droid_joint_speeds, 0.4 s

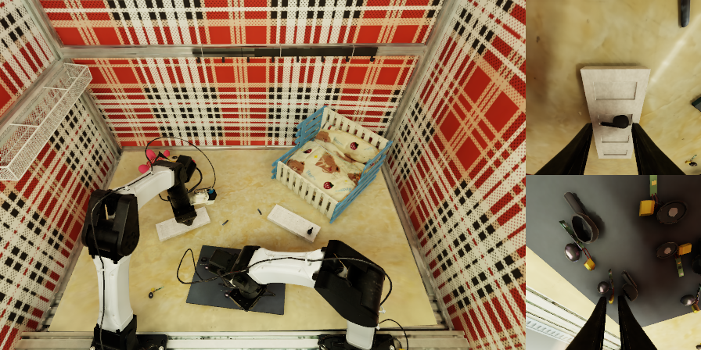R joints 66 104 65 -50 0 15, 128 -19 26, 0 1 -100, 77 -64 0, 14. L joints -14 123 95 -62 0 53, 397 212 37, -1 1 -100, -91 -41 1, 49. Camera -118 -56 885, 64 0 -77, 0 -100 0

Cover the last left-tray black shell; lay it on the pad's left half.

[-0.07, -0.12, 0.33, -0.45, 0.00, -0.05, 0.85, 0.00, 0.00, 0.00, 0.00, 0.00, 0.00, 0.44]
